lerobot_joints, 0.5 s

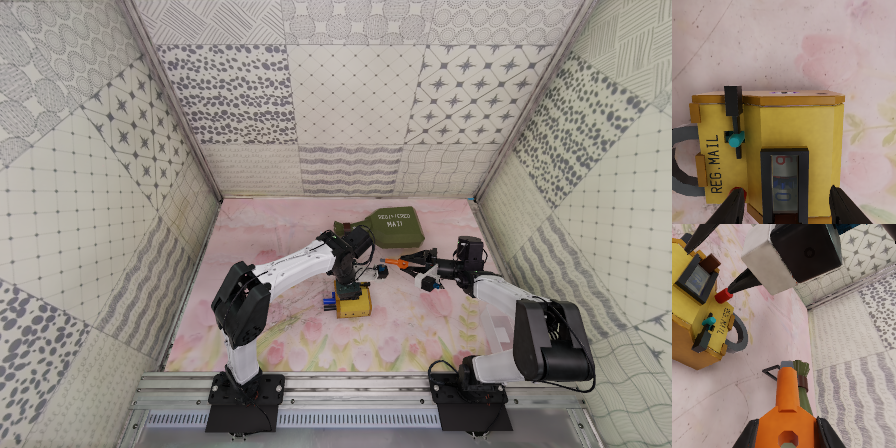R joints -1 82 37 7 -70 -98, 305 -152 164, 29 93 -22, 53 3 85, 33. L joints -47 104 85 -58 8 39, 246 7 112, 1 -26 -97, -100 -6 0, 51. Camera -128 62 882, 63 0 -77, 0 -100 0
{"right_j1.pos": -0.6, "right_j2.pos": 82.3, "right_j3.pos": 36.9, "right_j4.pos": 6.5, "right_j5.pos": -69.7, "right_j6.pos": -97.9, "right_grip.pos": 36, "left_j1.pos": -46.9, "left_j2.pos": 104.5, "left_j3.pos": 84.7, "left_j4.pos": -58.4, "left_j5.pos": 8.2, "left_j6.pos": 38.8, "left_grip.pos": 55}

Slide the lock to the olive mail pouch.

{"right_j1.pos": -0.6, "right_j2.pos": 82.3, "right_j3.pos": 36.9, "right_j4.pos": 6.6, "right_j5.pos": -69.6, "right_j6.pos": -97.9, "right_grip.pos": 0, "left_j1.pos": -47.4, "left_j2.pos": 106.2, "left_j3.pos": 81.6, "left_j4.pos": -53.5, "left_j5.pos": 8.0, "left_j6.pos": 38.4, "left_grip.pos": 56}
